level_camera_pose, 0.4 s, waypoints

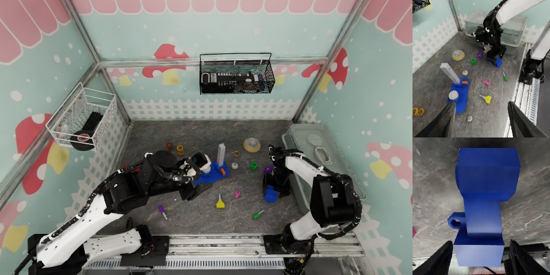R 315 824 322, -8 97 -25, 95 0 -32, 72. L -7 532 267, 77 50 40, 43 6 -90, 66. Camera 883, 0 78 63, 100 0 0
R579706331492597475595500468072 L498633317577550540543506410066

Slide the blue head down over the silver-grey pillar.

R578709330492596475595500468073
